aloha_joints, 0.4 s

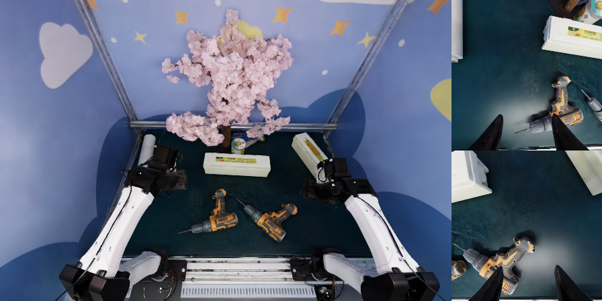R joints 1 63 59 -62 -5 16, 243 -286 172, 39 10 -91, -20 -96 -19, 59. L joints -15 66 72 -65 -3 -19, 262 241 232, 49 -8 -87, 5 -99 12, 59. Camera -124 64 882, 64 -1 -77, 0 -100 1
[-0.256, 1.152, 1.252, -1.132, -0.057, -0.337, 0.61, 0.024, 1.092, 1.030, -1.074, -0.096, 0.272, 0.61]

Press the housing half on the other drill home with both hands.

[-0.258, 1.125, 1.253, -1.073, -0.025, -0.322, 0.62, 0.024, 1.092, 1.030, -1.073, -0.095, 0.272, 0.62]
